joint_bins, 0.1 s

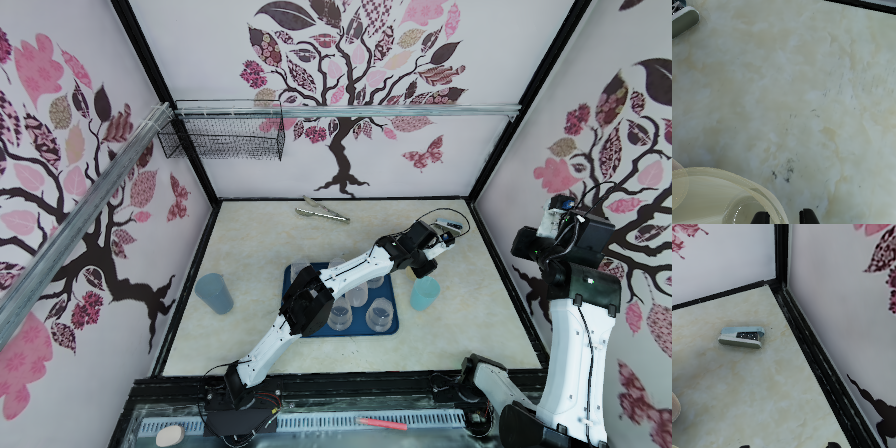R joints -23 55 77 -53 -2 -1, 259 -410 361, 80 -30 -51, -36 -93 -1, 30. L joints -59 137 126 -32 9 11, 322 -245 149, 27 -68 -68, -95 -32 -5, 13. Camera -132 69 878, 64 -2 -76, -3 -100 1

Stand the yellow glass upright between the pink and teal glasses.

128 128 128 128 128 128 84 128 128 126 130 128 128 0
